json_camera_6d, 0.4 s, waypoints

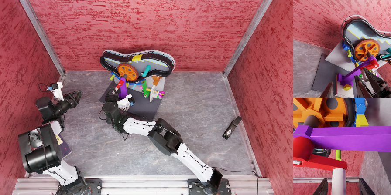R -187 -33 1004, -9 -80 59, 2 60 80, 44. L -351 -25 929, 53 -63 57, 69 -7 -72, 34. Camera 962, 3 -57 -82
{"right": {"position": [-0.187, -0.033, 1.004], "rotation": [0.996, -0.083, 0.034, 0.023, 0.595, 0.803], "gripper": 0.044}, "left": {"position": [-0.351, -0.025, 0.929], "rotation": [-0.492, -0.771, -0.405, 0.694, -0.066, -0.717], "gripper": 0.034}}

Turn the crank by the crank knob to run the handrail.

{"right": {"position": [-0.188, 0.010, 0.965], "rotation": [0.996, -0.068, 0.056, -0.005, 0.586, 0.811], "gripper": 0.044}, "left": {"position": [-0.351, -0.025, 0.929], "rotation": [-0.492, -0.771, -0.405, 0.694, -0.066, -0.717], "gripper": 0.034}}
